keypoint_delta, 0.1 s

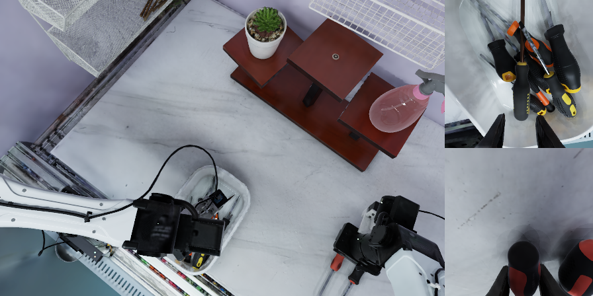R 305 737 -15, -1 100 -2, 82 0 -57, 29. L -81 669 26, 5 100 4, 60 0 -80, 35. Camera 759, 0 95 31, 100 0 0

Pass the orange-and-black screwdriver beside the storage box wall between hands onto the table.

R501488499490499510512499494 L501520496508499495502500502
